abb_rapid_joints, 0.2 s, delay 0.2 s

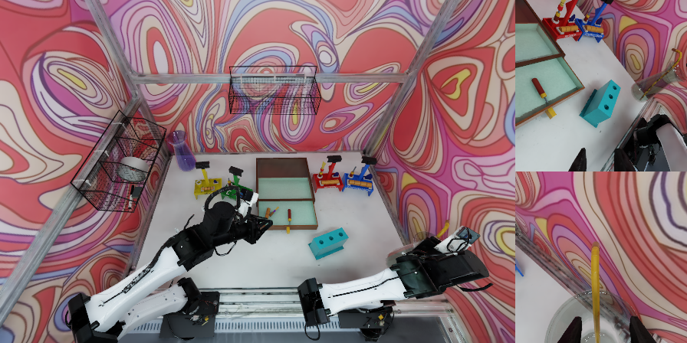R joints -81 23 42 -44 -28 -14, 105 -483 262, 58 -72 -37, -77 -64 2, 36. L joints -50 51 48 -21 12 -32, 180 33 271, 41 -82 -40, -58 -58 57, 19. Camera -122 58 885, 64 0 -77, -1 -100 -1
T_ROB_R: MoveAbsJ [-81.2,22.9,41.9,-43.9,-27.7,-14.4], vmax, fine, tool0;
T_ROB_R: g_MoveTo 36.3;
T_ROB_L: MoveAbsJ [-50.3,51.3,47.7,-20.7,12.5,-32.4], vmax, fine, tool0;
T_ROB_L: g_MoveTo 18.7;

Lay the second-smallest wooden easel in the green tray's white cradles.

T_ROB_R: MoveAbsJ [-90.6,21.8,44.3,-50.8,-37.9,-19.6], vmax, fine, tool0;
T_ROB_R: g_MoveTo 36.7;
T_ROB_L: g_MoveTo 19.5;
